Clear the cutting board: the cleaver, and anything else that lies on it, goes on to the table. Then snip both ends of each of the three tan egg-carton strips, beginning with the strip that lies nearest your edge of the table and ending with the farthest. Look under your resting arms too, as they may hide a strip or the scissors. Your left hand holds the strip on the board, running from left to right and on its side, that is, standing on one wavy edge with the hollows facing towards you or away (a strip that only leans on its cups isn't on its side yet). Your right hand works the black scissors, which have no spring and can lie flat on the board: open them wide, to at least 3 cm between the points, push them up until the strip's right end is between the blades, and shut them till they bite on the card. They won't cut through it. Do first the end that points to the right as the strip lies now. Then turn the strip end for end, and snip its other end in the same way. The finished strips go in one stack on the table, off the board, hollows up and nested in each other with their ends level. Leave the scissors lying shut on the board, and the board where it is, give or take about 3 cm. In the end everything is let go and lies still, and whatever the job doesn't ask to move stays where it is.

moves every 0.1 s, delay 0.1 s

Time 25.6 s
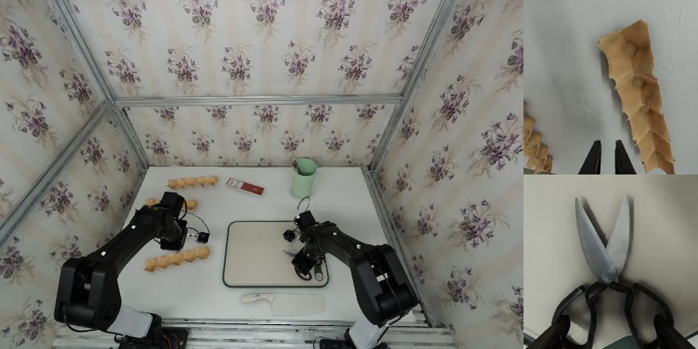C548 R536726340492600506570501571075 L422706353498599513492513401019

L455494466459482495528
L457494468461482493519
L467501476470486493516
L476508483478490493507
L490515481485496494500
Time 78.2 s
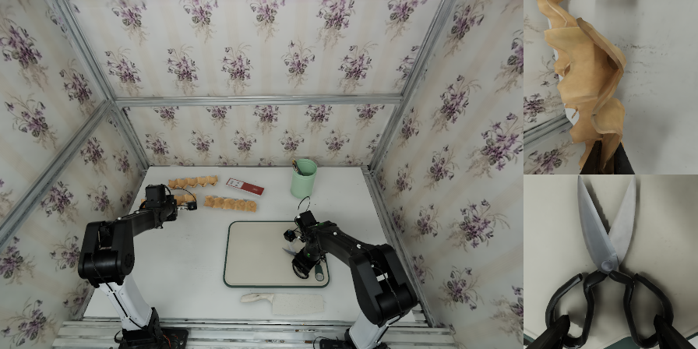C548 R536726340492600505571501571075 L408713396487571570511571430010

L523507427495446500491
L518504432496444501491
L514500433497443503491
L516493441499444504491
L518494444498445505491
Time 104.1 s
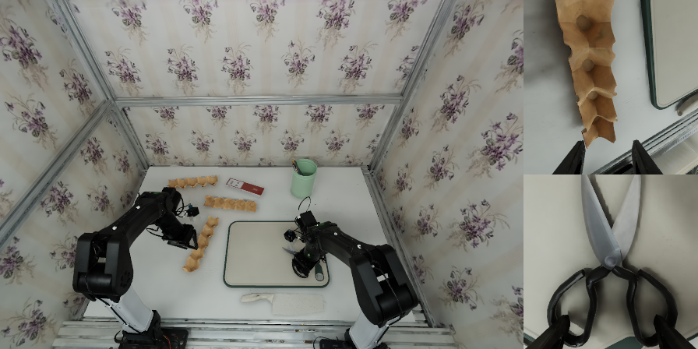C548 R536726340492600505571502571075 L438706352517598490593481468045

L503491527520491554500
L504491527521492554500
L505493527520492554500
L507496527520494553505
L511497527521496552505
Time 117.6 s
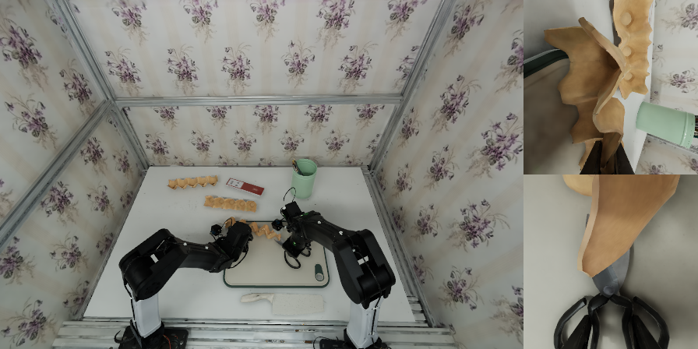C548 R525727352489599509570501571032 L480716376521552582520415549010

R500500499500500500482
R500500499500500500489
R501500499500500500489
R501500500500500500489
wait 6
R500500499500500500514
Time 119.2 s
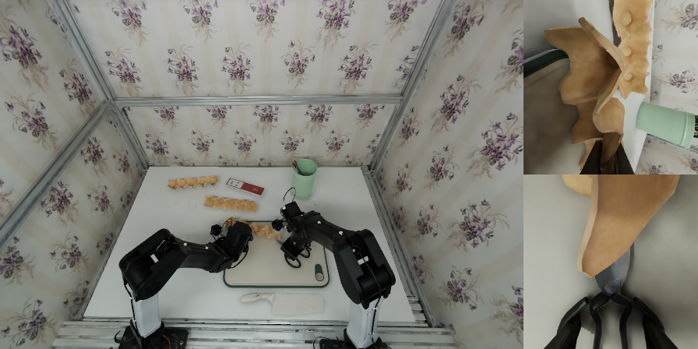C548 R525727352489599509571501571055 L480716376522552582520415549010

R504500496499499499500 L464495501495507504491
R507501493498499498500 L453491499493507506491
R509501490497499498500 L447490488484513509491
R512502487497499497500 L445490476476520511491
R515503483495499496500 L442487466469527513491
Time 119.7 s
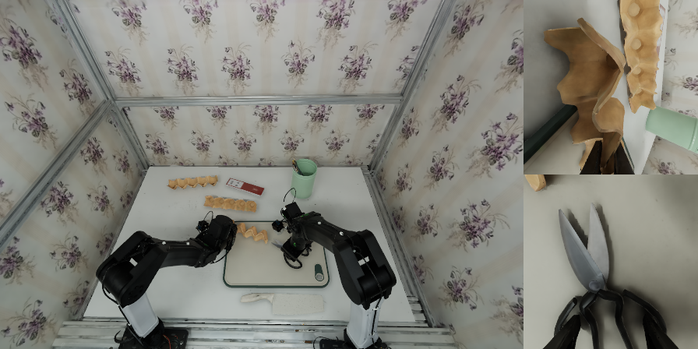C548 R526727350490599508570501571055 L459716374527571566534429562010

R518504480493499494500 L443483462466530513491
R520504479491499492513 L443480465468532516491
R521504478489499489513 L442477467470532518491
R520503479492499492512 L440478471473533521491
R518503481495498495506 L436484474474532525491
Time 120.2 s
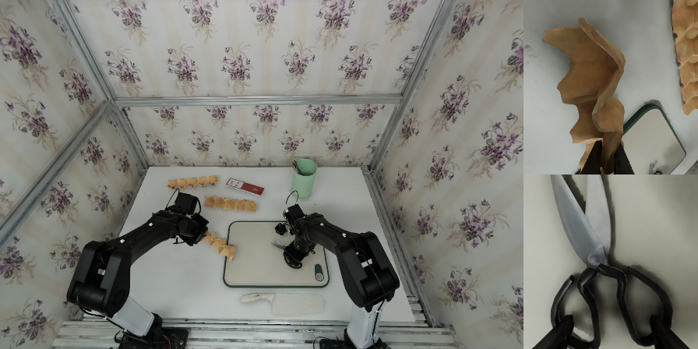C548 R530727346495600503570501571070 L437711367524594526564465568010

R519503480496498497509 L433489476475532529491
R520503478496498497506 L429489480478531532491
R519503480497499498509 L426487488483531535491
R517503481498499499506 L423486495487530538491
R512501487500499502505 L422488501491530541491
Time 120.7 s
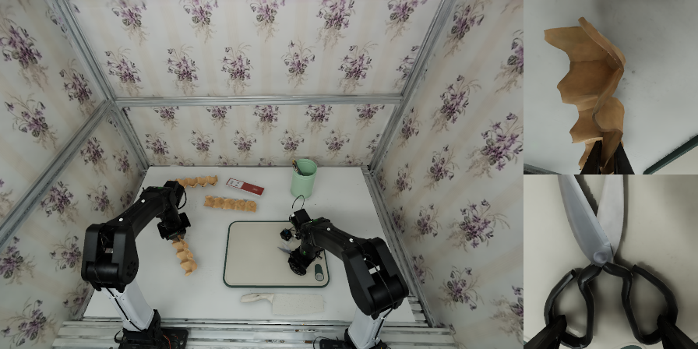C548 R536727340495600502570502572084 L415711361493599490590510542010

R507499492503499504500 L422489507495529543491
R502497497503500504496 L423491508499527544491
R500497499503501503500 L425495505501525544491
R496497503501500502490 L440504505505519535491
R493497506500500502493 L455507511510513526491
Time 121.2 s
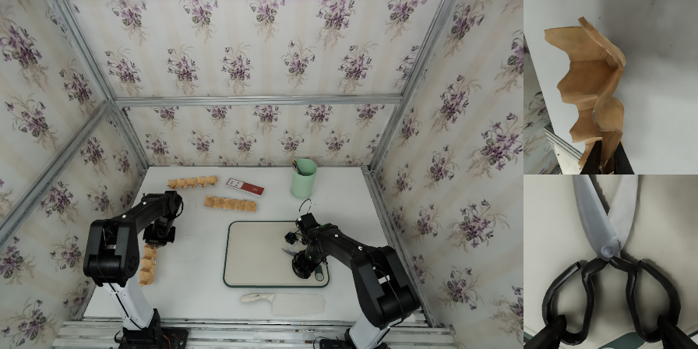C548 R538727338494600505570501571076 L391719352446583484584555499010

R493497506 L473506515513506516491
R494497506 L484507514512501509491
R496499504 L491504513511498504491
R497500502 L494501512510497502491
R497500502 L495500511509497501491
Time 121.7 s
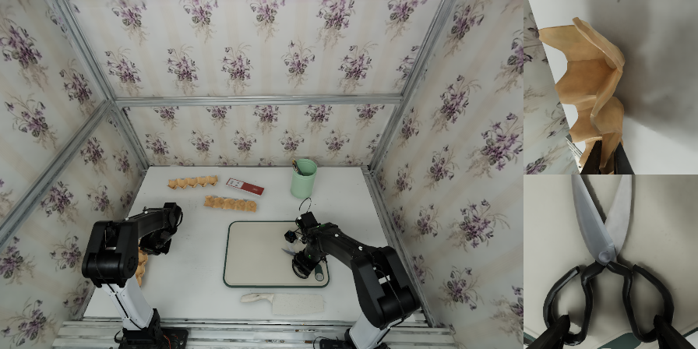C548 R537726339493600506570501571075 L387722353438578490578562497010

R497500502 L496500510508497501491
L496500510508497501491
L496500510508497501491
L496499509507498501491
L497498507506498500491
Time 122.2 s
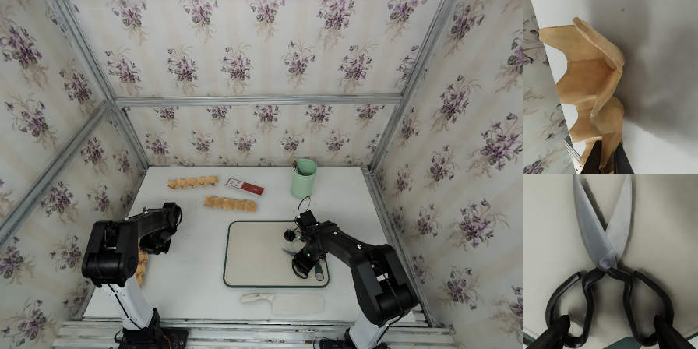C548 R536726340492600505570502571075 L387723354438578492578562500009

L499497505504499500491
L499497503503499500491
L499497503
L499497503
L499497503502499500515
L499496503502500500515
L499496501501500500529
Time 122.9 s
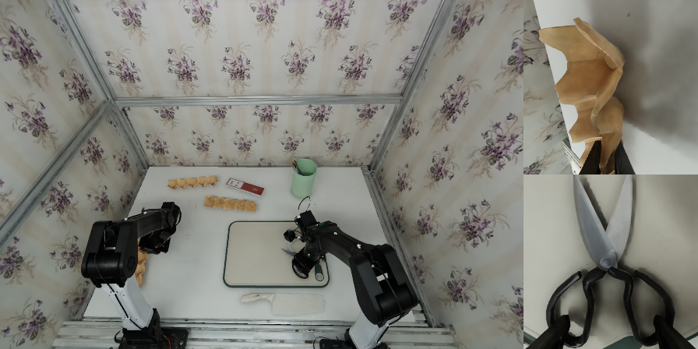C548 R536726340492600505570502571075 L386723355438578493578562503022

L499495497499500501517
L501491493498499501509
L503488489496498501500
L511474486495497500500
L519462486495497499500
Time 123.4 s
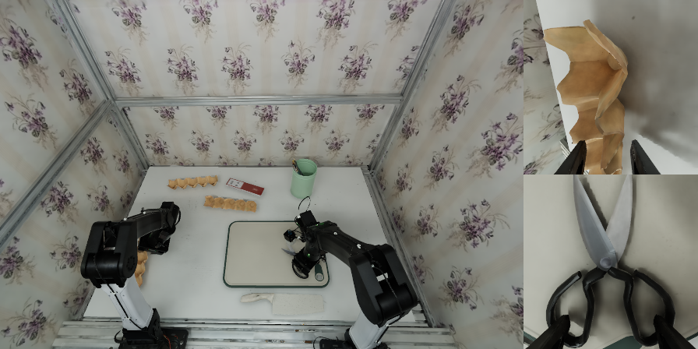C548 R536726340492600505570502571075 L386722353439578490578562504039

L529455492498490494500
L536456495499483489500
L549470500500471483500
L562484503500463478500
L569497513501460476506
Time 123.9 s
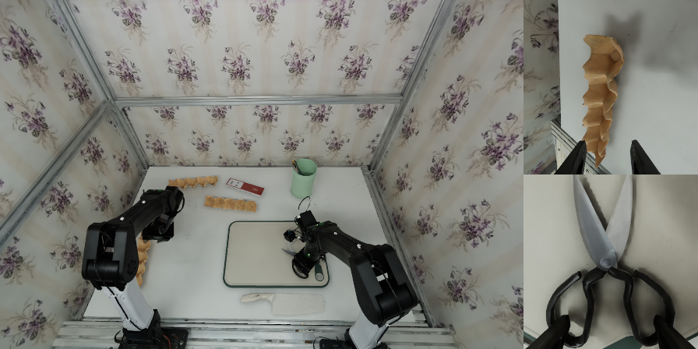C548 R536726340492600505570502571075 L402707362458590486584544532040

L571501520502458475506
L568498532507458476505
L567497541511457477500
L565497545514458479500
L565498548515459481500
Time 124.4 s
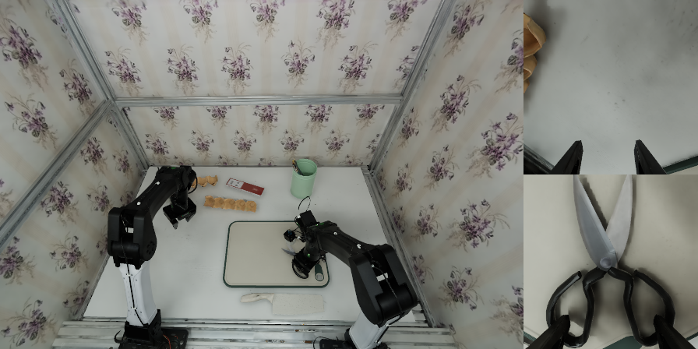C548 R536726340492600505570502571075 L423706379491599492567512573046

L561499550516461484505
L558499554517462488505
L554499556517465491500
L552499558518467493500
L545505550515475495500
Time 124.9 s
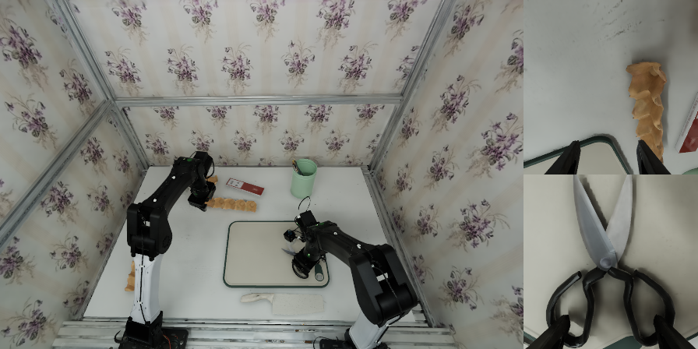C548 R536726340492600505570502571075 L444703400506599516529483594050

L537510542512482497500
L520520523504490500500
L509528509499497502500
L501523500497499503500
L499516498498501503500
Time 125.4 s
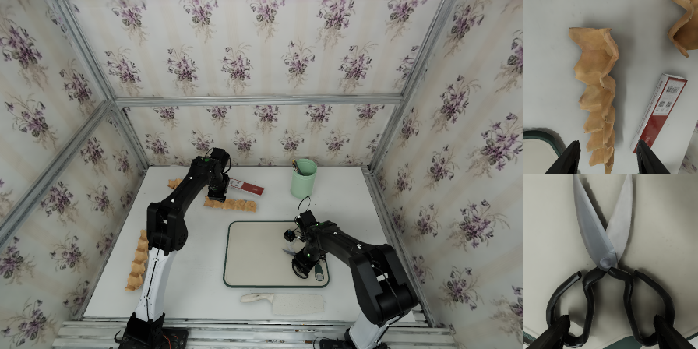C548 R536726340492600505570502571075 L454708410507596526516473595050

L499512498498501503500
L498511497497501504500
L499508498498501504500
L498508498498501503500
L499507497498501503500
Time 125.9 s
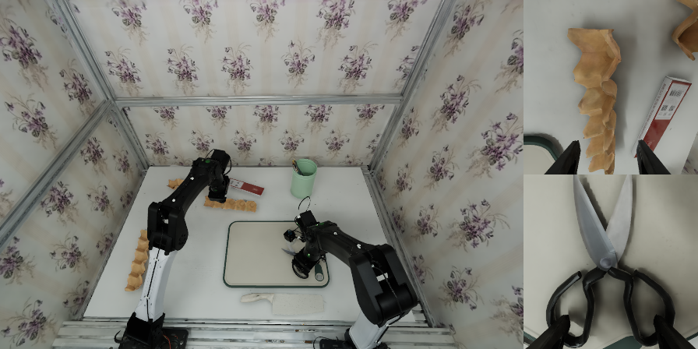C548 R536726340492600505570502571075 L453710410506596526515474595050

L500504497498501502500
L500503497
L500501498
hold
hold
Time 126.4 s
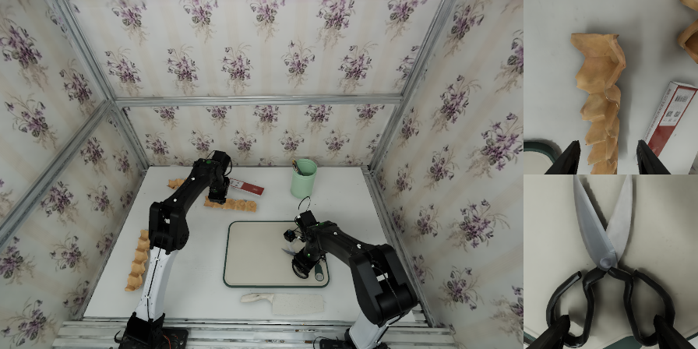C548 R536726340492600505570502571075 L453711410504597524516475596050

L501498501
L501498501
hold
hold
hold
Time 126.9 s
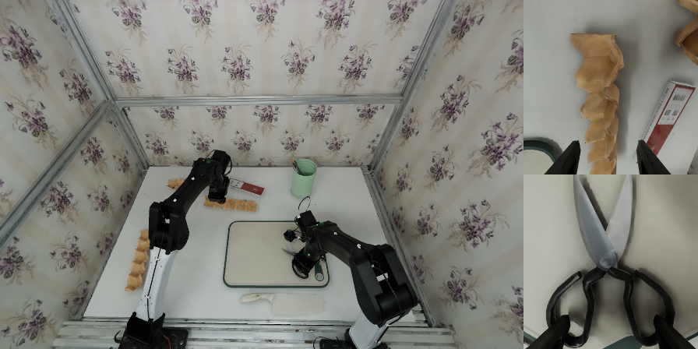C548 R536726340492600505570502571075 L453711410505597525516475595050

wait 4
L502507502
L505513505501501499500
L505521506
L505526507500501500500
L504527506499501500489
L503525505498501500489
L503513504500501500494
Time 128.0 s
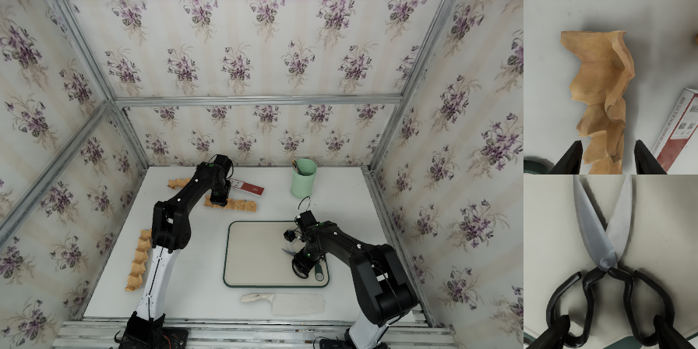C548 R536726340492600505570502571075 L453721410503598521517479596040

L503502505
L503495506503500498500
L503495505
L503495505
L503495505
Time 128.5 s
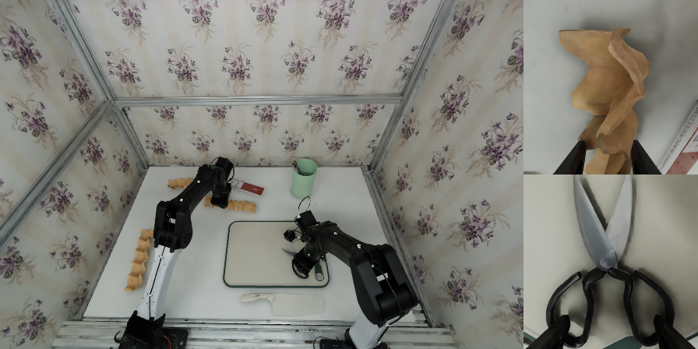C548 R536726340492600505570502571075 L453722411503598521517479596040

L502495504
L502496503
L502496502
L502496501
L501497501
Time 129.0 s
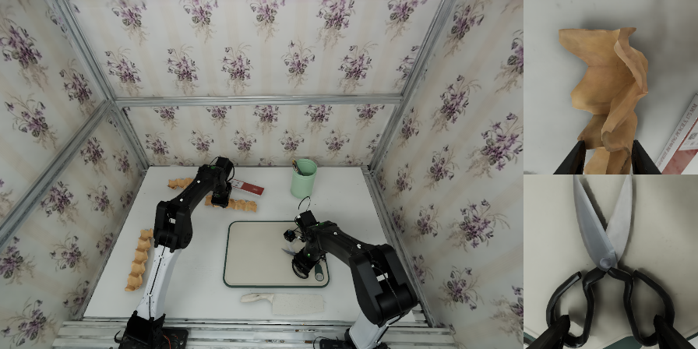C548 R536726340492600505570502571075 L454722412504597522517478596040

L501497500
L500497500
L500497500
L500497500
L500497500
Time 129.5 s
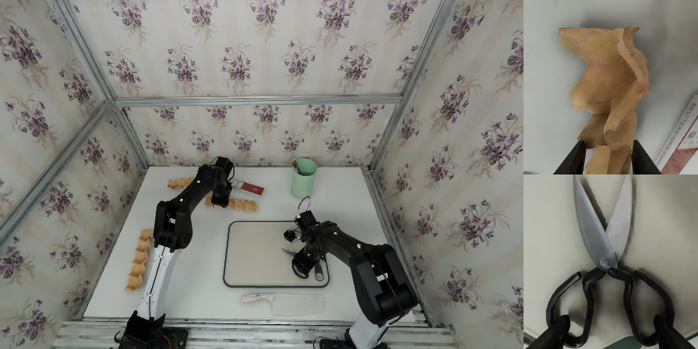C548 R536726340492600505570502571075 L454722412505597522517477596040

L500497500
L499497500
L500497500
L500497500
L500498500
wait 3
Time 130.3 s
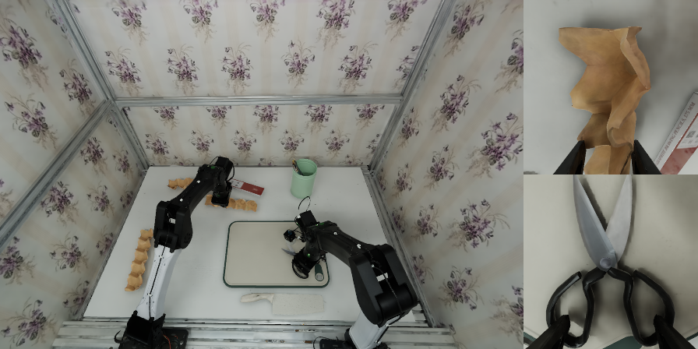C548 R536726340492600505570502571075 L454722412505597522517477596040

hold
L500498499500500500488
L500499500500500500488
L500499500500500500484
L500499500500500500490
L500499500500500500489
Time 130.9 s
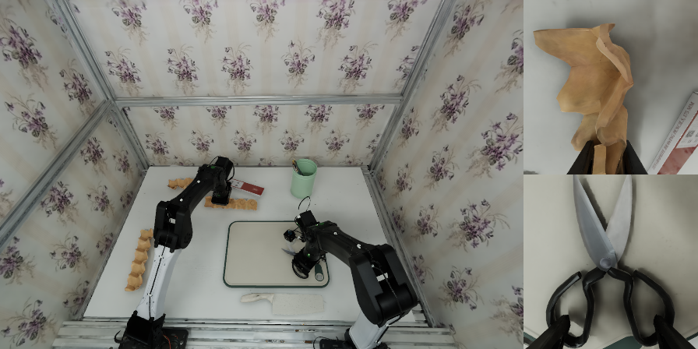C548 R536726340492600505570502571075 L454722412505597523517477596020

L500500500500500500493
L500500501500500500492
L500500501500500500495
L500501500500500500488
L500503499499500501489
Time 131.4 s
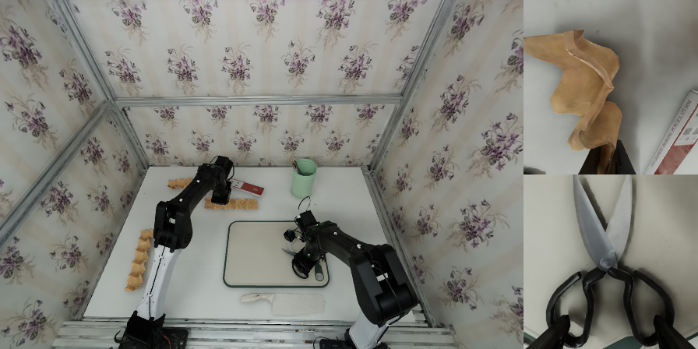C548 R536726340492600505570502571075 L454721412505597523517477596011

L499504499499500501490
L499503499499500501490
L499504499500500501490
L499504499
L499504499
L499504499
L499503499
L499503499
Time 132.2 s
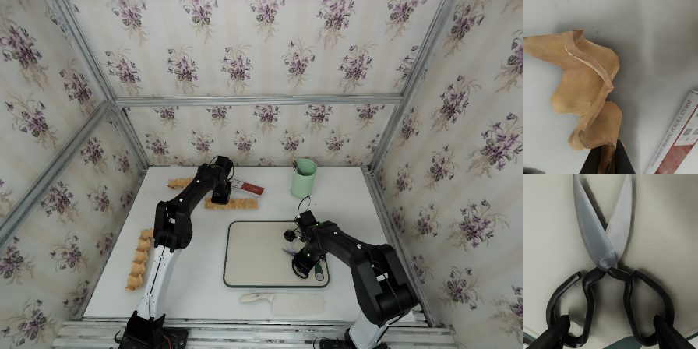C548 R536726340492600505570502571075 L454721412505597523517477596011

hold
L500502499
hold
hold
hold
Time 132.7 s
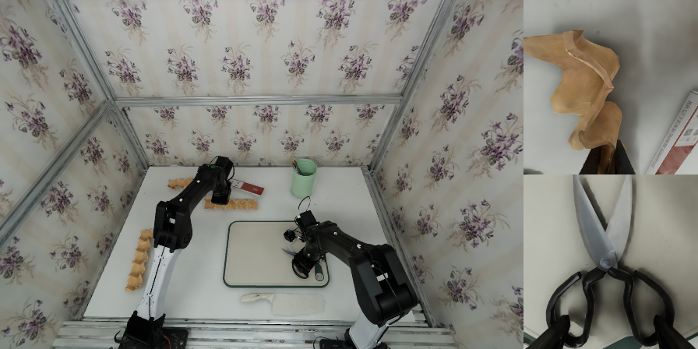C548 R536726340492600505570502571075 L454721411504597522518477596011

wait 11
L498493494497501501490
L497484488494502501490
L495467486496505501490
L494454486498508499490
L483451471497513499490
L476441458497517498490
L468434444496519498490
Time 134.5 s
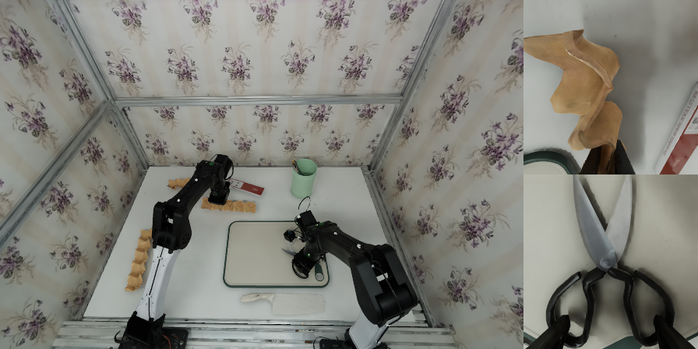C548 R536726340492600505570502571075 L451713402502599514528486595011

L463435441495519499490
L460445440494519501490
L460453438491520503490
L457460438490523508490
L454461440490525512490
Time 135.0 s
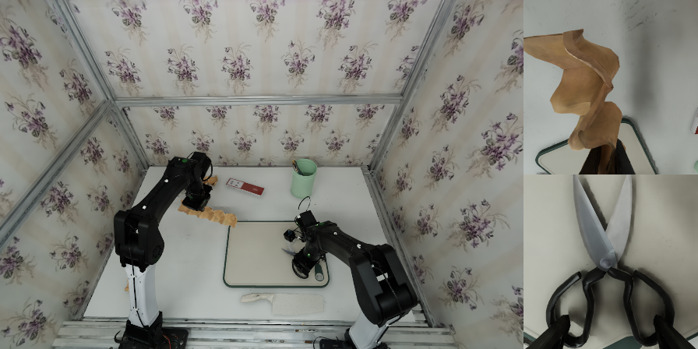C548 R536726340492600505570502571075 L436692380500600507548494588011

L449466444491528518490
L445468448492530523490
L443474452494532528490
L442476456496534531490
L442483462495535530490
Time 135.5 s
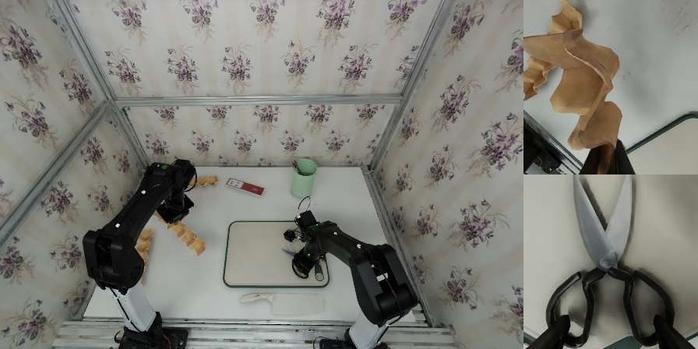C548 R536726340492600505570502571075 L419683360473596502574519565011

L445487471495535529490
L446500486490534526490
L445509498486532524490
L444522514479528522490
L445531523474526521490
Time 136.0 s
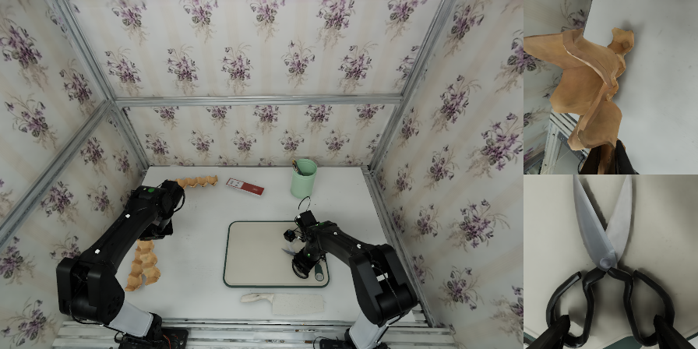C548 R536726340492600505570502571075 L399687349446584502581552526011

L451537529475521519490
L457542527476517518490
L473536516484511511490
L485529507491505505490
L492514503497501501490
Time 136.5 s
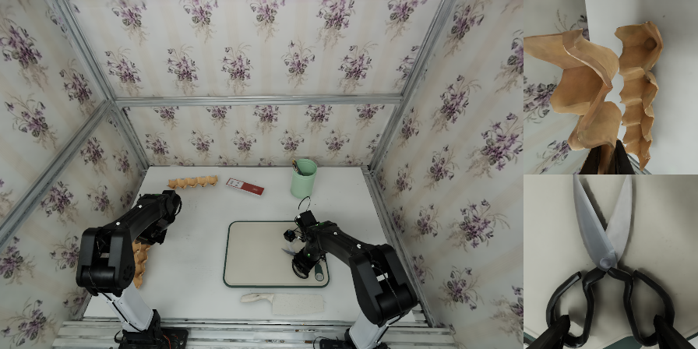C548 R536726340492600505570502571075 L387705354431572490572569492011

L494505504
L495501505
L496500504
L496500503
L496499503
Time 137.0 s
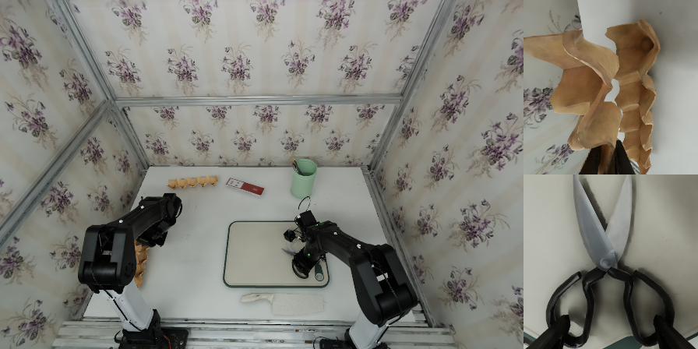C548 R536726340492600505570502571075 L386707354431571489572569492011

L498498503
L499497504
L500497504
L500499502
hold
